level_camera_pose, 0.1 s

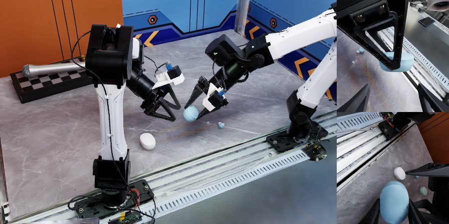R 77 657 855, -69 66 -30, -73 -62 29, 41. L 19 668 863, 78 56 -29, -22 -20 -96, 75. Camera 790, 0 61 79, 100 0 0
R519664464431566470427438529041 L505667466578556471478480404075

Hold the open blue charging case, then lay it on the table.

R519665463431565468428437528036 L505664465578555471478481404076
